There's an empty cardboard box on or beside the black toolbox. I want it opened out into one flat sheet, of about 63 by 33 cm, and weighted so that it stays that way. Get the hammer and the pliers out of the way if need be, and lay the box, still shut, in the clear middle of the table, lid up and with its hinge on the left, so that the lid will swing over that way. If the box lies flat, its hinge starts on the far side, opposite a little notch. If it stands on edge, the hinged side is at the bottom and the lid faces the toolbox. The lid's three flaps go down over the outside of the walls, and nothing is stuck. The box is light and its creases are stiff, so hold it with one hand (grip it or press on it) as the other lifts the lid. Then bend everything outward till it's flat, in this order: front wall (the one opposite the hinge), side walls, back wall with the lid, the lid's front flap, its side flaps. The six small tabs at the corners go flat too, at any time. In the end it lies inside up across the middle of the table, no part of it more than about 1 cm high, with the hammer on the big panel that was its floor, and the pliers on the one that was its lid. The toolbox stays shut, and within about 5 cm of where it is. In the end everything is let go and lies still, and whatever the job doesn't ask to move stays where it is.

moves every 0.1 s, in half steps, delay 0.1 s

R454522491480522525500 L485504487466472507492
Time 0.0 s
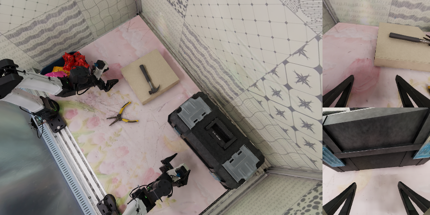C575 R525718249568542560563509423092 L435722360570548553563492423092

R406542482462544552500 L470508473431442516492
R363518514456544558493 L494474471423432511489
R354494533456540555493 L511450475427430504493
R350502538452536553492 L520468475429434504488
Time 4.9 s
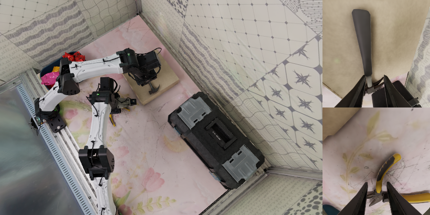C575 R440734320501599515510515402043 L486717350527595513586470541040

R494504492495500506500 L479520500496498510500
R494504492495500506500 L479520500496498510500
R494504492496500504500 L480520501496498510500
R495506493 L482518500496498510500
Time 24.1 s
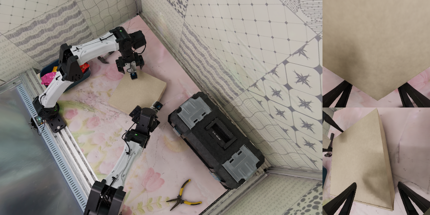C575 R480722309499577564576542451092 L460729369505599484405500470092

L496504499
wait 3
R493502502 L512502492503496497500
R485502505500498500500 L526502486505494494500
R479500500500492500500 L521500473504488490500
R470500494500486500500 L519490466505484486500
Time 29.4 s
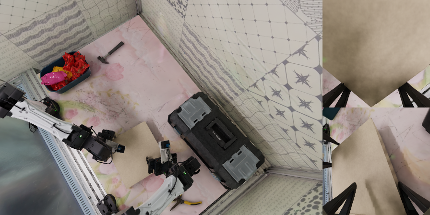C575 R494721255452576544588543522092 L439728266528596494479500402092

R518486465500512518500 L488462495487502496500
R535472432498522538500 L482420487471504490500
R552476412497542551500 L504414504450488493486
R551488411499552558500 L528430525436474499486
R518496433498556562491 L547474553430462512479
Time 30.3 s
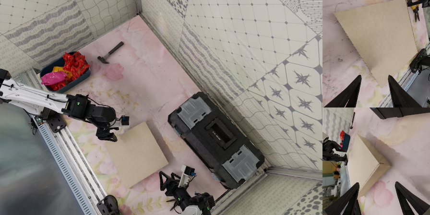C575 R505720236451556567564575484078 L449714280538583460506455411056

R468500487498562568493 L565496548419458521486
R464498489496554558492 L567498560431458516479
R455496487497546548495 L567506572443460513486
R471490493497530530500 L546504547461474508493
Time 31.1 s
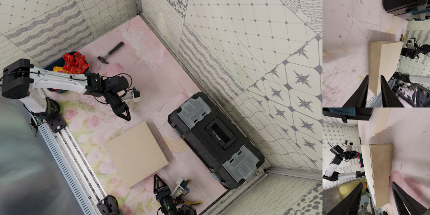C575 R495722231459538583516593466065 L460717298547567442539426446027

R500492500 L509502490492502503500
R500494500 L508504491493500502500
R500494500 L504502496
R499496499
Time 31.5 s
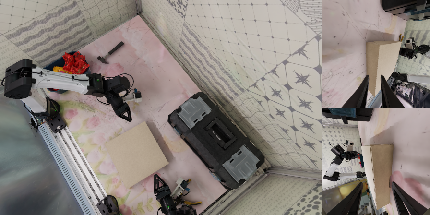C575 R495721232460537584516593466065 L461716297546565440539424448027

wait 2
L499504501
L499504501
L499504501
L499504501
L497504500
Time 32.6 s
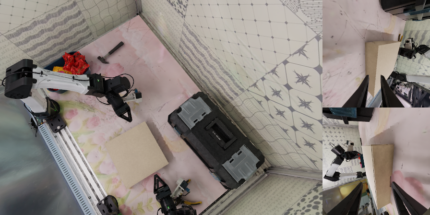C575 R495721231460537584515593466065 L462716297547564439539423449027

R488516511 L525538460
R494518516 L527534467
R496514523 L523524486
R496508529501500493500 L518520495503496497500
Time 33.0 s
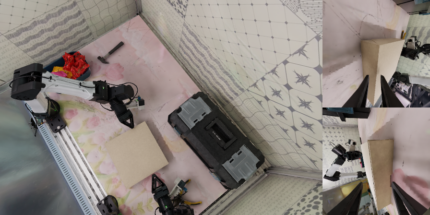C575 R492722232459537584513593466065 L464722289543564437539423449027

R496506531501502493500 L513524501
R496504531500502494500 L507528501
R497506533 L501524501
R499506531 L500518503
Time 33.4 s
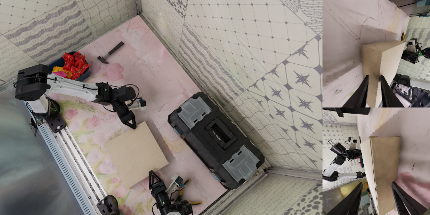C575 R490722236459538583514593465065 L466724289545563437538423449027

R504498525500504494500 L497518503
R507490519498504493500 L497518503
R505472518492502490500 L496518502504498504500
R501458517488500489500 L493518502504498504500
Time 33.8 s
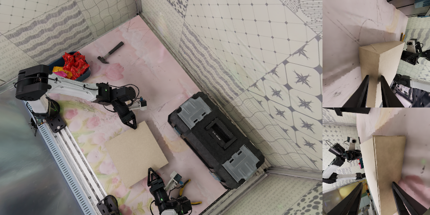C575 R489721238461540583515592463065 L467724289546562437537422449027

R497436519477500487500 L493518502504498504500
R493418520471502487500 L493518502505498507500
R483394531461502486500 L492518500505498507500
R476380538457504488500 L490520499505498507500
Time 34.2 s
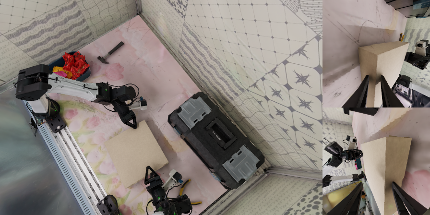C575 R488711240465554577526584453065 L467724290547562436536421450027

R467376548453506490500 L491520498505498507500
R460378556451510491500 L490522496506498508500
R452392565450512493500 L490524496507500507500
R448402569453514493500 L490526496509500508500
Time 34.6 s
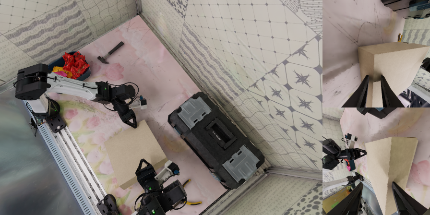C575 R483691247474575561539566435065 L468723290547560436535420451027

R448424566459514495500 L489528498508500510500
R456448560460516499500 L486530501509500511500
R501458517470518500500 L475504518506500508500
R537450480484518497500 L466484534506500508500
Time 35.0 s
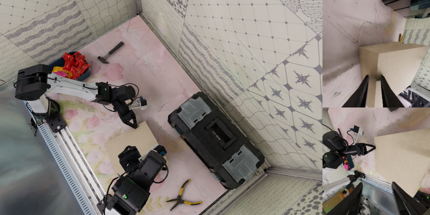C575 R472676258474585545542552426065 L468723290547561437536421450027

R559470440506502484482 L422462518518506486483
R560496422524482470482 L377440497526512465483
R550520418536462460475 L358422464538520443486
R542520427544448451484 L381408450547524424495
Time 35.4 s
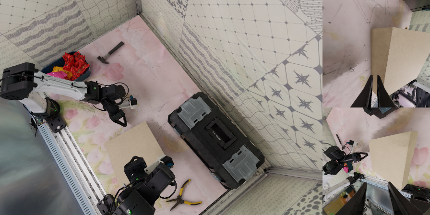C575 R479673246480586546539551423044 L451723290546565440534425444008

R537520450548442441481 L407424433557520419494
R534526466550438435489 L415444427561514423500
R524530476547438430487 L421458423563506427500
R520530483547440427492 L428460430563498427500
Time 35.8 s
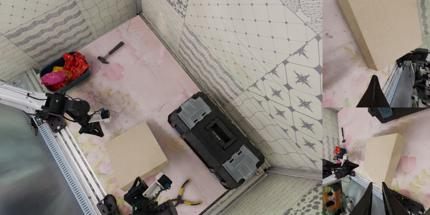C575 R480679233485580558562554443020 L428715275557562447498436423000

R515530489546442423491 L457462437564490432500
R511532491544446421495 L486464444563482436500
R507532493543448420500 L536466449566474438500
R507532493541448419500 L568462445566472441500
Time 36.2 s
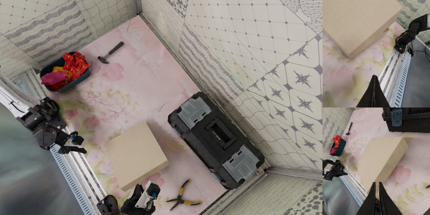C575 R478687227492571570585541468009 L413716257567560457470469410000

R505532491541448419491 L601442432563476439500
R502534489541450419491 L610430419561482439500
R506518497531460436500 L609436415562488443500
R504502504520470454500 L600446413568492448500
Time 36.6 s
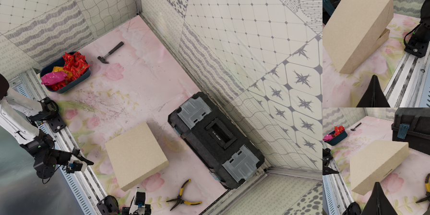C575 R477695223498559581598516490000 L424717244582555483472512405000

R508488510513480471500 L598454416570494452500
R509492508508488483500 L598458416573494455500
R509494505505494491500 L615470444556494465500
R509496505505496494500 L630480472540494474500
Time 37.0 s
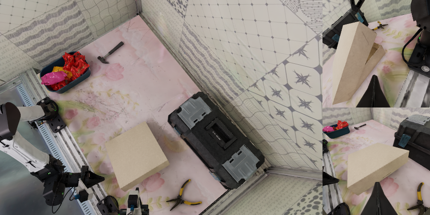C575 R477694223499555584600501501000 L438717228591541499477549416000

R509496502 L599474498522494482500
R509498502 L566466508509494484500
R507498501 L527460497501498487500
R506498500 L511462488497500489500
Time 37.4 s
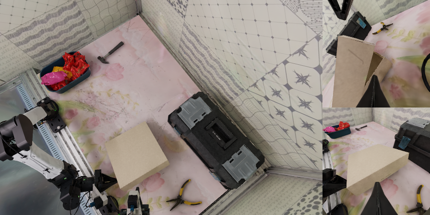C575 R477694224498553585600500502000 L451719227593535507482562424000

R503498500 L510468492497498492500
L510470495495496493500
L510472495495496493500
L508476497494498495500
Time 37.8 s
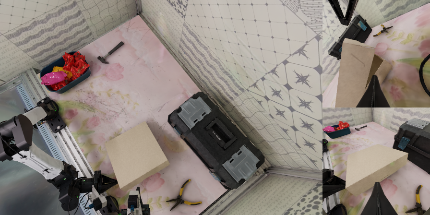C575 R477694224498553585600499502000 L452717226594533507483563424000

L506484500
L501492501
L501494501
L500494500
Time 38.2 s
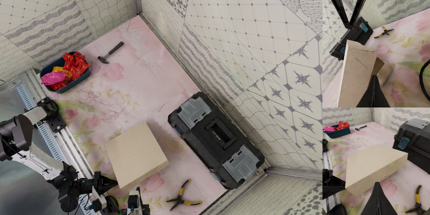C575 R478694224499553585600499502000 L452716226595532507484562423000

L501494501
L500494500
L500494500
L500494500
L500494500
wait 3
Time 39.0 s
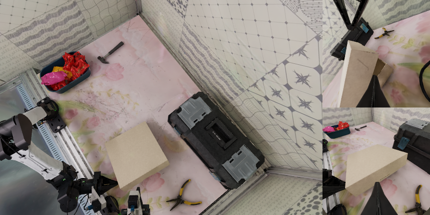C575 R478694224499553585600499502000 L452715225595531506485562423000

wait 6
R519544488508498483500 L510512492481498494500
R536588475518498465500 L520518483460494488500
R539624481520508483500 L539526489464496489500
R532630497520514502500 L555542501480496495500
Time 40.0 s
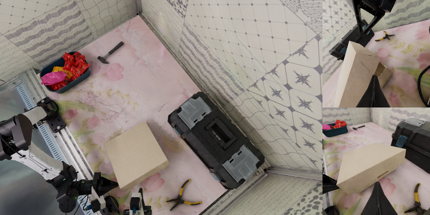C575 R480702222502549587600498499000 L454713224596528504488554417000

R508582536513508506500 L550550510494496500500
R488542564509506508500 L539544508
R472510558501506514500 L518546500
R472498537494514522500 L508552497503502503500
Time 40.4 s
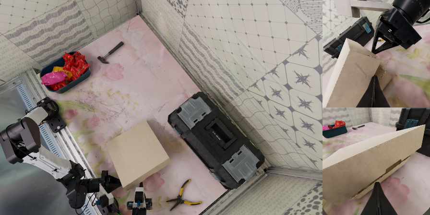C575 R477716227498545589600504500000 L460717226596527506491549413000

R495476514483530525500 L506548497504502504500
R504466504470538521500 L504540498506502503500
R516436506467548510500 L504530498
R529408510468556503500 L504528498
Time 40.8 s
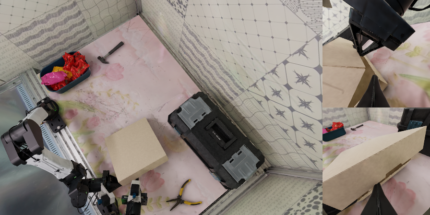C575 R474710232503551586599507492000 L460720226596527505491549413000

R521392524470558503500 L503532500504500504500
R516390533472562504500 L503532500507500504500
R505396545472560501500 L503528500506500503500
R505404551472560499500 L500526503506502505500
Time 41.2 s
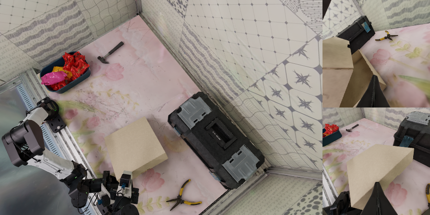C575 R468690239511561578598504483000 L461720225596526506492548413000

R496418567472554499500 L497526506507502507500
R487422580474546496500 L497526506507502507500
R468434589478528494500 L497526506507502507500
R454440593484508494500 L497526506507502507500
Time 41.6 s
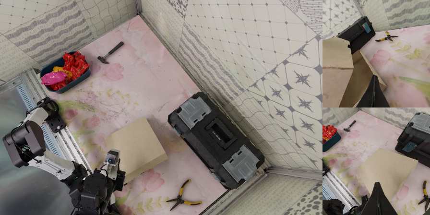C575 R460677251514573567597504475000 L461720225597525506493548412000

R514464532497510494500 L496524507507502507500
R576472472511518494500 L497524506507502507500
R612520445512528495500 L497522506507502507500
R598562454508526494500 L497522506507502507500
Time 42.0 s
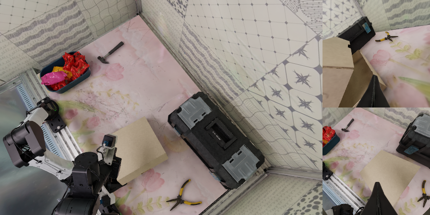C575 R460671259518578561595503468000 L461720225597525506493547412000

R581602482503520494500 L496522504507502507500
R581614500501518493500 L497522506507502507500
R588614507507522493500 L497506506507502507500
R593610511511524488500 L497490506507502507500
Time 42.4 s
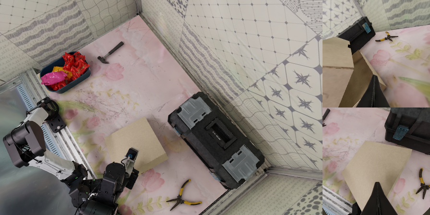C575 R471688250523582553590503456000 L461720225597525506493547412000

R569632495501520493500 L497492506507502507500
R547656478487516499500 L496492507507502507500
R527612482489510498500 L497492506503500506500
R517596467479508500500 L497492506
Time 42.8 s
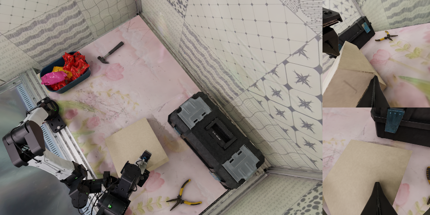C575 R481705250528580553584506446000 L461720225596526506492549413000

R500500500500500500500 L500500500500500500500
R500500500
R498494496
R505504491
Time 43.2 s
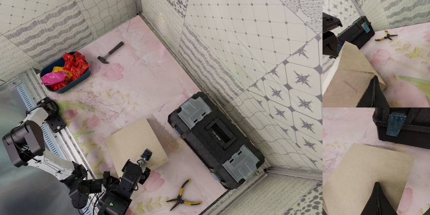C575 R481705253528577557585509447000 L461720225596526506492550414000

R507504493
R507506493
R505506494
R507506493
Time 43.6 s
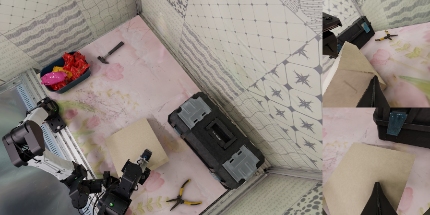C575 R481705253527578557585509448000 L461720225596526506492550414000

R473480479508490536500
R440452465517476574500
R452434449530476583500
R463424451541476574500
R484450446544482564500
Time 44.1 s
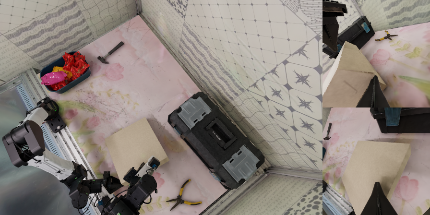C575 R481700245505578562577537448000 L461720225596526506492550414000

R500472443547488558500
R516498447545494554500
R526510453547498550500
R524528470546498547500
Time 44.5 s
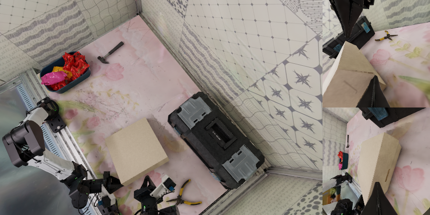C575 R487700233484565574554568451000 L461720225596526506492550414000

R520544481545500546500
R509570490540504555500
R505588491533508562500
R500558497523506543500
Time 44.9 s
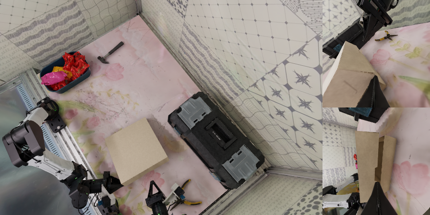C575 R490712228468544584525589462000 L461720225596526506492550414000

R499520501516504518500
R503484506512502495500
R503478506510502495500
R500480506508502497500
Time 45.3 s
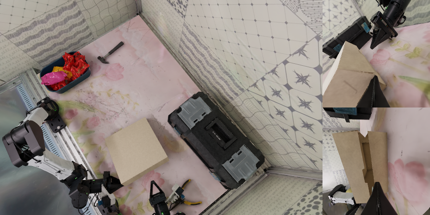C575 R490720227464535587511594467000 L461720225596526506492550414000

R499482504507502498500
R499484504506502500500
R499488501
R499494501
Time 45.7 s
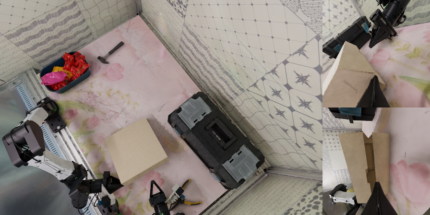C575 R491718228465533588511594469000 L461720225596526506492550414000

hold
hold
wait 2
R488504519506498503500
R478508539513496504500
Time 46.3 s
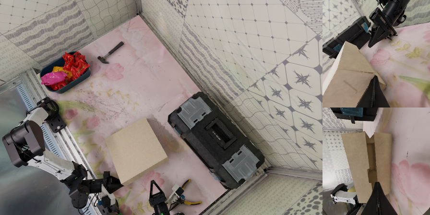C575 R491717228466532588511595470000 L461720225596526506492550414000

R470510551514498505500
R470514551512500505500
R480514546507504504500
R488512543503504500500
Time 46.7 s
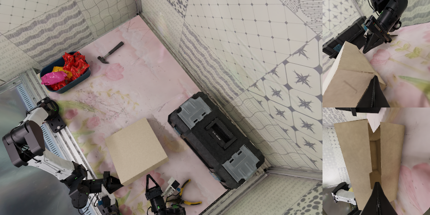C575 R485717235462526589509597476000 L461720225596526506492550414000

R493512537503506497500
R496516534501506499500
R500522527500506500500
R504524522499504499500
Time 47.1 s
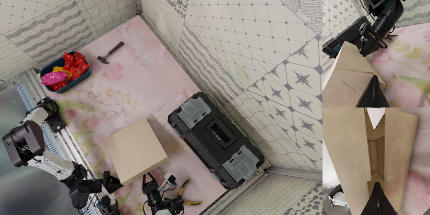C575 R481718240462526589509597476000 L461720225596526506492550414000

R508512518497504497517
R508500515496504496517
R505490515494504495530
R505492512493502493518
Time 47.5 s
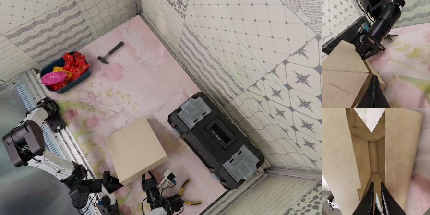C575 R481718242463526589509596475020 L461720225596526506492550414000

R503492511490502496527 L495490514501502501500
R503492511487500496518 L492480530502504504500
R501490511487500496526 L487482545503502506500
R501492511486502495518 L484484553
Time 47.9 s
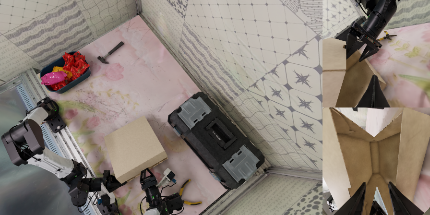C575 R481715244464529589511596473050 L461720226596527503489548413000

R502488513487502496526 L487486545
R502488513487502496517 L489490536
R505494510490502499509 L493490523
R507502507491502498500 L497490519
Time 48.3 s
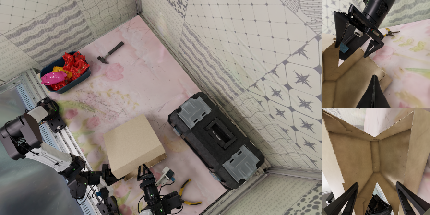C575 R480711245464534587513594469083 L458720232596529502487548413000

R512506505494502497500 L498490514504496498500
R512506505 L498490514507496498500
R512506505497502494500 L498490514507496498500
R512506505497502494500 L498490514507496498500
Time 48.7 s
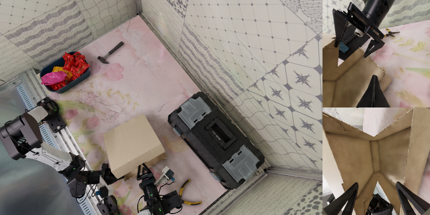C575 R479711245464535587511594467084 L458720232596528501487547413000

R512504505498500493500 L499490513506496500500
R510504504500500494500 L501490511504496498500
R509502502 L500490508
R506502503 L502490507
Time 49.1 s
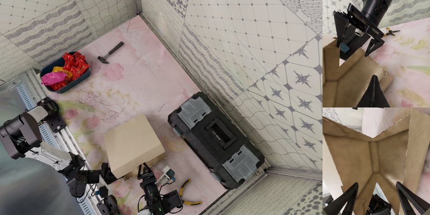C575 R480711246465536586512593466084 L458720233596529502487550414000

L503492506
L503492503
L503492500
L503492500
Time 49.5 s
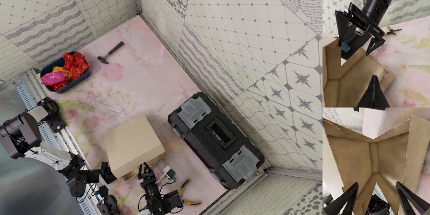C575 R481711246466537586514593466084 L458720234596529503488551415000

L503492497
L503494497
L503494497
L503494497
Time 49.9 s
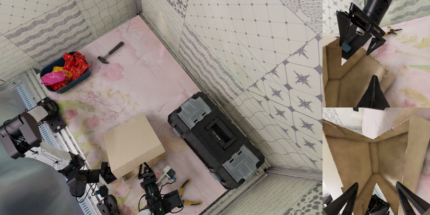C575 R481711246466537586513593466084 L458720235596529504488551415000

L503494497
L503494497
L503494497
L503494497
L503494497
L501494496
L500494494
L498496493
L455500514504482504514
L413506537510464507514
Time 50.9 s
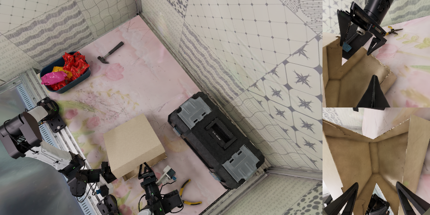C575 R481711246465537586513593466084 L458720235596529505489551415000

L400498558513456509534
L400494560513460506524
L424474569504460501535
L441458571495458493523
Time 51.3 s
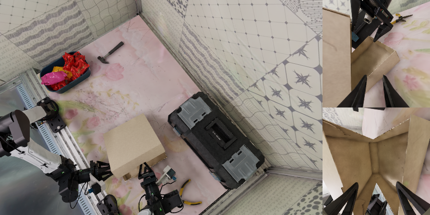C575 R481711246465537586513593466084 L445720242592533524501557418041

L448446564494460492535
L449440556494462492524
R500504500501500499500 L468446544492464490523
R503508500 L491454537491466489511
